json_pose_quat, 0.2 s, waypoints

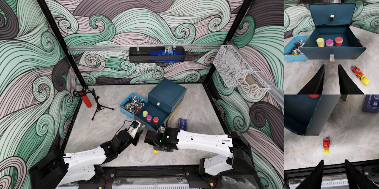R 133 -74 111, 30 -3 -95, -14 -99 -1, 50. L 225 56 128, 71 -60 -36, -65 -76 -1, 32. Camera -130 38 871, 65 0 -76, -2 -100 -1
{"right": {"position": [0.133, -0.074, 0.111], "rotation": [0.004, 0.985, -0.073, 0.153], "gripper": 0.050}, "left": {"position": [0.225, 0.056, 0.128], "rotation": [0.192, 0.773, -0.288, 0.532], "gripper": 0.032}}

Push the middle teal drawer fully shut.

{"right": {"position": [0.136, -0.078, 0.111], "rotation": [0.017, 0.982, -0.077, 0.170], "gripper": 0.051}, "left": {"position": [0.226, 0.053, 0.135], "rotation": [0.197, 0.769, -0.279, 0.540]}}
